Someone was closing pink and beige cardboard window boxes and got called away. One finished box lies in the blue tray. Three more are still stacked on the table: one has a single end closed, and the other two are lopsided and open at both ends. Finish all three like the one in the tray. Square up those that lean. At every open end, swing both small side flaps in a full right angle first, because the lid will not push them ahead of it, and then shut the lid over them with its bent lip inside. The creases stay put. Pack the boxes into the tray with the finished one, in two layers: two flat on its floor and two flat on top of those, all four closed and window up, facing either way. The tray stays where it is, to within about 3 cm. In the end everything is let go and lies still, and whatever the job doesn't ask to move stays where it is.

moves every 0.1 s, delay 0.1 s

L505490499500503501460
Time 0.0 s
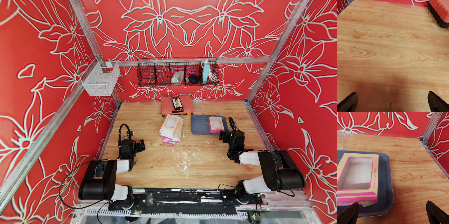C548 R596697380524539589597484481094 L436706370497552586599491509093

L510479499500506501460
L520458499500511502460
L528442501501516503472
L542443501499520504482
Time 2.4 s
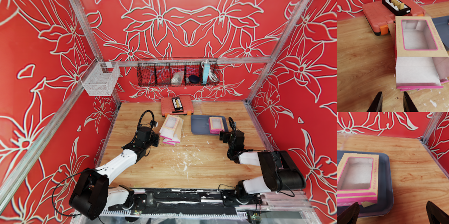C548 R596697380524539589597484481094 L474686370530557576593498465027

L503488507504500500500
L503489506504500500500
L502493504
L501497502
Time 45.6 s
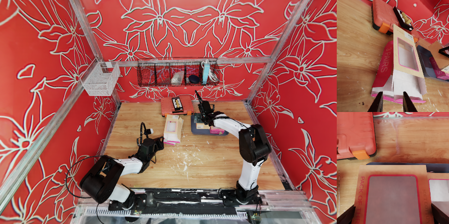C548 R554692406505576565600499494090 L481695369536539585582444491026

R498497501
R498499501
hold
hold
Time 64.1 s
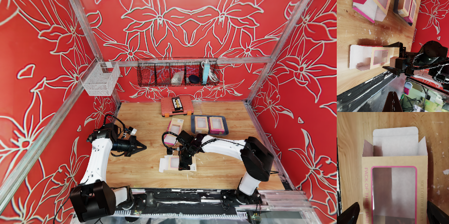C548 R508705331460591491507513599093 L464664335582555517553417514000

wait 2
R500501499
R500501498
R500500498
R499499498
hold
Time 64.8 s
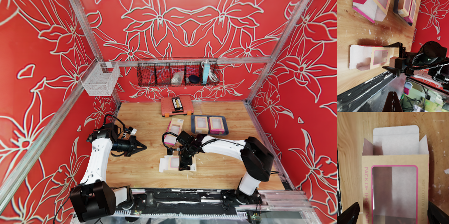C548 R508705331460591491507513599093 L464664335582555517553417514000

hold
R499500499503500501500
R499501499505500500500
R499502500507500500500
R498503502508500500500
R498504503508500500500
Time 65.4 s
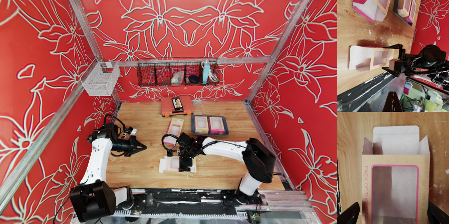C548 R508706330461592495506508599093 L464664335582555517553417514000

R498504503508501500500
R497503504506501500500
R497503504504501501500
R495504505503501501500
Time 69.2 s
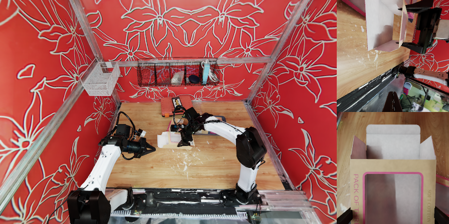C548 R505688360434575490487502599090 L476670336583554515552416514000

R493483486499490507500 L500497507
R495485491500494506500 L500498505
R496486494500495505500 L500499504
R497488496500497504500 L500499503
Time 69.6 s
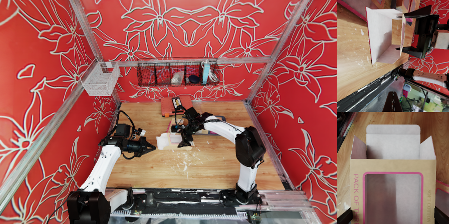C548 R504687358432572485480502598090 L476670337583553518552416514000

R498490498501498503500 L500499502
R499493499
R500496499
R500496500
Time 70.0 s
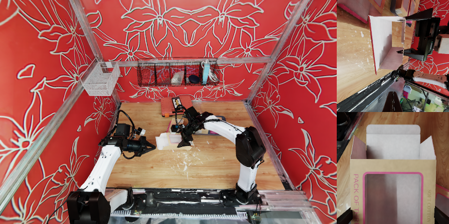C548 R503685357431570483478502598090 L476669338583553518552415513000

R500497500
R500497500
R500498500
hold
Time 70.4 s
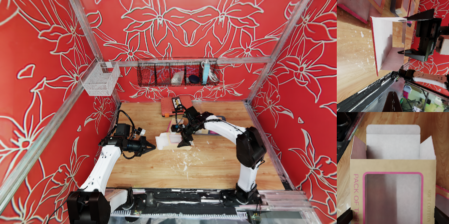C548 R503684357430570484478501598090 L476669338583553518552415513000

hold
R501502501
R501502501
R501502501
R501502501
R500502501
R501502501
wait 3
L514503497499501503500
L528507494498501506500
L534508495497501508500
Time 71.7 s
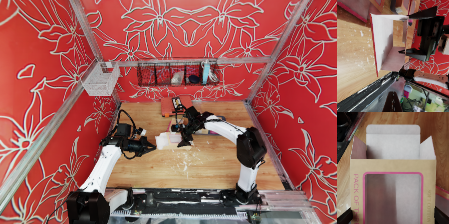C548 R503684357430570484478501598090 L480670335582555515554417511000

L527513505498497506500
L520517516498493503500
L510515524499493502500
L503511528499494501500
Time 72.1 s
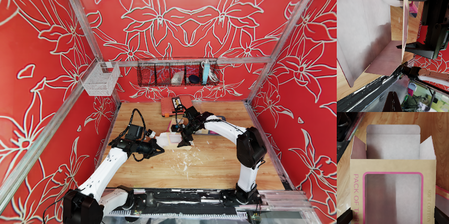C548 R503684357430570484478501598090 L488673334579559512558420511000

L500505528501496500500
L500500527502497499500
L502496527503497499500
L503496526504498499500
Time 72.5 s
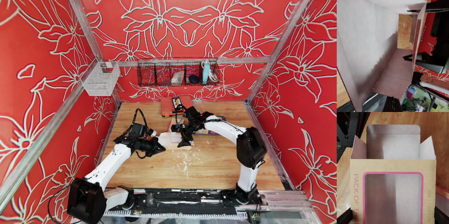C548 R503684357430570484478501598090 L489677340578561512559421516000

L503496520504498499500
L504497518503498499500
L504497517503498499500
L505498517
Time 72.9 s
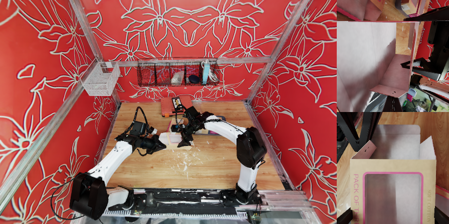C548 R503684357430570484478501598090 L489677343578561513559421515000

L506498516
L508498515
L508497514
L506497512
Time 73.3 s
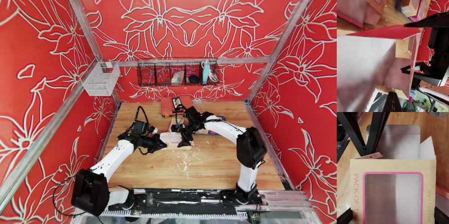C548 R503684357430570484478501598090 L491678345578561514559421515000

L503496512
L503495511
L502496510
L502496509
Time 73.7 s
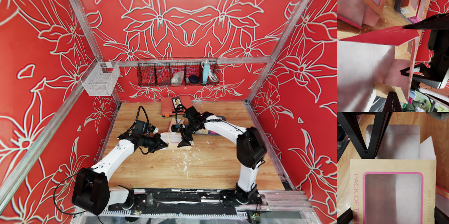C548 R503684357430570484478501598090 L492678346578560514559420515000

L502497508
L501498505
L500499503
hold
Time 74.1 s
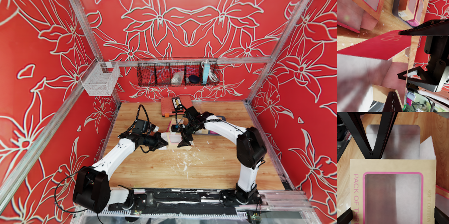C548 R503684357430570484478501598090 L492678348578560516558420515000

hold
hold
L487494505500500498500
L475488510500500497500
L476489508500501497500
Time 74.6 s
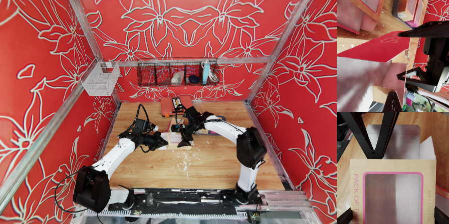C548 R503684357430570484478501598090 L489676351578559518557419515000

L478490510499504497500
L481493512498506498500
L478492520498506498500
L483495511498504498500
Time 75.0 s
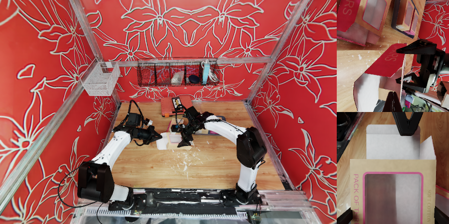C548 R503684357430570484478501598090 L482673358579559520557419515000

L494499512498505497500
L502503517497505497500
L503503518498504497500
L510508509498503497500
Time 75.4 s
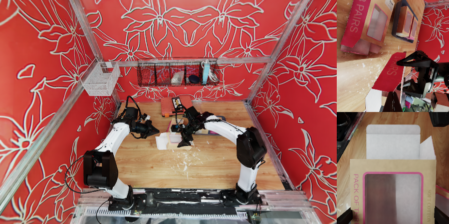C548 R503684357430570484478501598090 L479672367579559519557419514000

L517510497499503497500
L518507489499503497500
L515509482498502498500
L509507478497500498500
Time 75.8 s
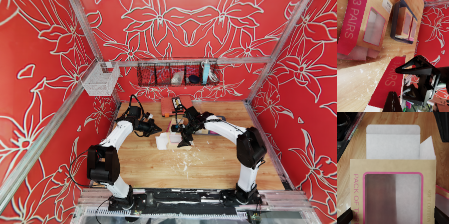C548 R503684357430570484478501598090 L484675368580558516557419513000

L506502478
L508499480
L509500484
L507503487
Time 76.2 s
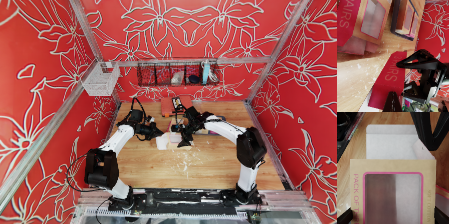C548 R503684357430570484478501598090 L486676364580557517555418514000

L506505489
L505505490
L506504489
L506503490
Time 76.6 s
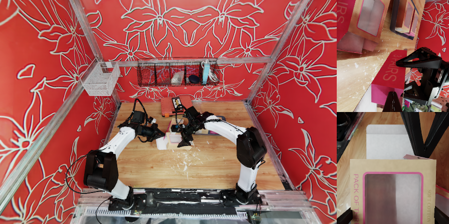C548 R503684357430570484478501598090 L488677362580557516555418514000

L507503491
L504503492
L502503492
L499502492
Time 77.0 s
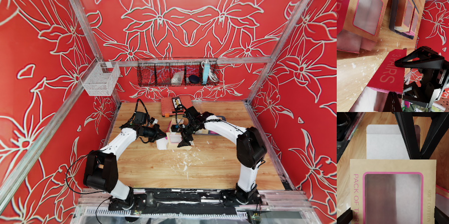C548 R503684357430570484478501598090 L490677362581557517555418514000

L499502492
L499502492
L499501493
L500500496
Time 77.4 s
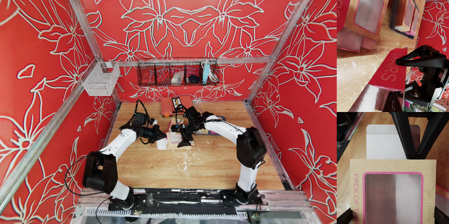C548 R503684357430570484478501598090 L490678360580557517555418514000

L500501498
hold
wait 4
L489493493
L478486485
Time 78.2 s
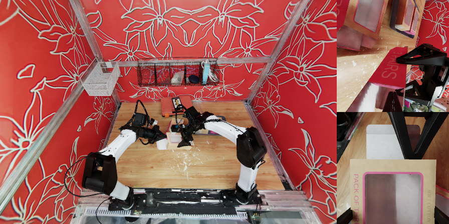C548 R503684357430570484478501598090 L490678360580557517555418514000

L471480479
L467482478
L471489477499503499500
L476493479498504499500
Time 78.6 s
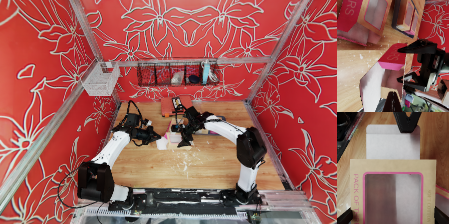C548 R503684357430570484478501598090 L481673355579558519556419515000

L482494482499505498500
L488497486499505498500
L493500490501504497500
L495501493501503497500
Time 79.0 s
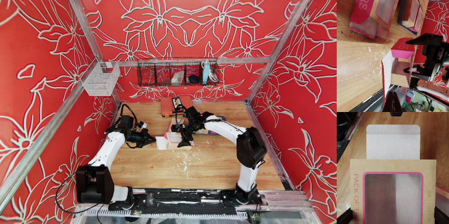C548 R503684357430570484478501598090 L474674351579559517557420516000

L496503494501502497500
L496504495500502497500
L499504496500502497500
L502504497500502497500
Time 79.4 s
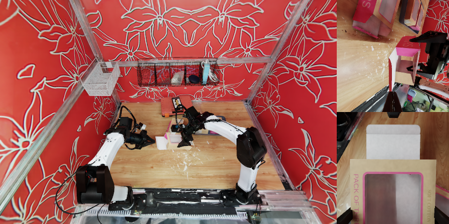C548 R503684357430570484478501598090 L473676350579559516557419515000

L504503498500501497500
L504501500501501497500
L503498501501501497500
L502496501501501497500
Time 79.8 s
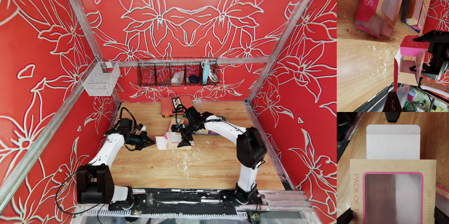C548 R503684357430570484478501598090 L473678350579559516557419515000

L502496500
L502496499
L502496499
L502497499
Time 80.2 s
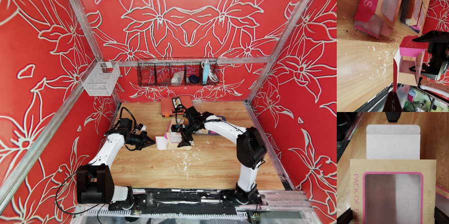C548 R503684357430570484478501598090 L473677350579559516557419514000

L502497500
L501498500
hold
hold
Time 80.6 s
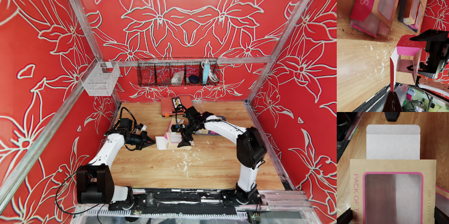C548 R503684357430570484478501598090 L474677349581557516555418514000

hold
hold
L502502501
L504503502
L506504503
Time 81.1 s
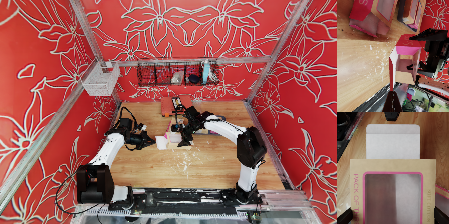C548 R503684357430570484478501598090 L474677350581557516555418513000

L508506503
L509506503
L508508503498498501500
L507507503498497501500
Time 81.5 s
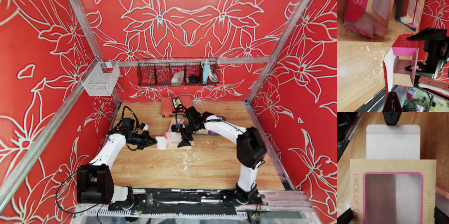C548 R503684357430570484478501598090 L477676350582556515555417511000

L506508504498497501500
L503507504498497502500
L500506504498497502500
L498507503498497503500
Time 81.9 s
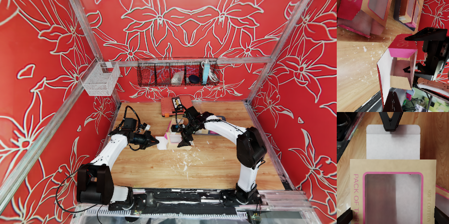C548 R503684357430570484478501598090 L479677350582555515554416512000

L498507503498497503500
L498507503499497503500
L498507503499498503500
L498506502499498502500
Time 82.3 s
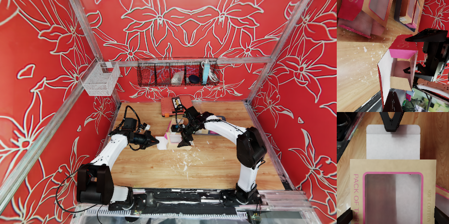C548 R503684357430570484478501598090 L479677351581556516554417513000

L499505501
L499505500
L500503500
hold
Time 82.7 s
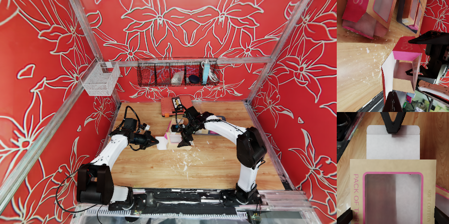C548 R503684357430570484478501598090 L479678351581557516555418514000

hold
hold
L498495499499500503500
L495490498498500507500
L490487497498500510500
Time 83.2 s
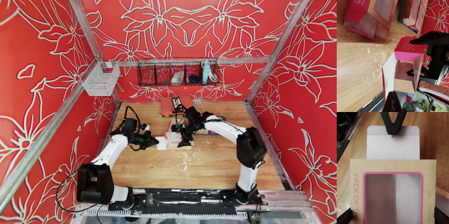C548 R503684357430570484478501598090 L478679351580558516556419515000

L488485498499501511500
L486490496499501510500
L488494494498502509500
L491500494499502504514
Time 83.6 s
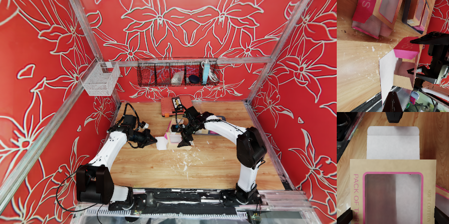C548 R503684357430570484478501598090 L476675351574565515563424516000

L492502497500501499514
L493504499502500495509
L495506498502501493500
L499503498503502492500
